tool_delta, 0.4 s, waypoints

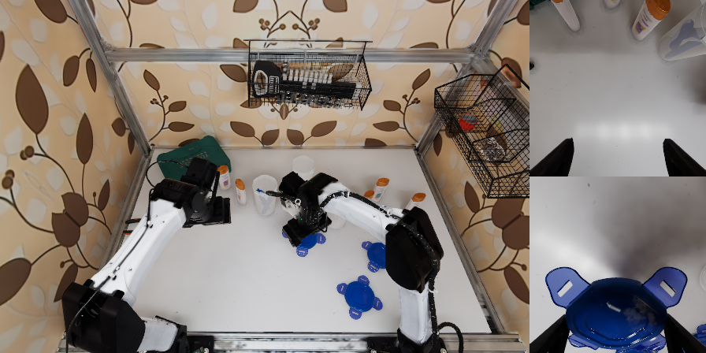R 115 806 416, -1 100 2, 83 0 56, 87. L -152 697 419, 9 93 36, 99 -11 4, 80. Camera 887, -1 78 63, 100 1 0

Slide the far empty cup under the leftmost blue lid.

R445527477500494530495 L525548506491535503499
